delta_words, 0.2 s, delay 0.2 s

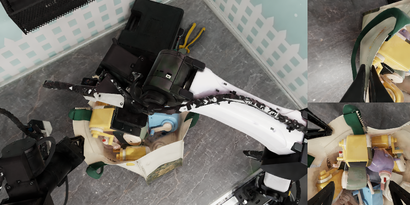R -71 573 191, -39 92 5, 18 2 98, 86. L -191 635 128, 22 69 69, 70 -60 39, 5. Camera 820, 0 94 35, 100 0 0

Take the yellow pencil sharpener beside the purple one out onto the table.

R left 16 down 8 near 1 cw 1 tipleft 3 close 1 L left 1 up 4 away 1 tipaway 3 ccw 2 tipright 5 close 5
